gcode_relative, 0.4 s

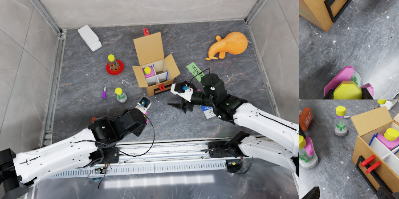R 225 -49 140, 31 81 -50, 95 -31 8, 74. L 149 93 104, 45 -38 -81, -64 -76 0, 31. Camera -21 53 804, 34 0 -94, -5 -100 -2

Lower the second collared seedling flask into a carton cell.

T1 G91 G1 X25.8 Y-29.1 Z6.3 A-4.0 B4.2 C-9.8 S74.3
T2 G91 G1 X1.2 Y4.1 Z29.1 A1.3 B0.8 C0.0 S0.0
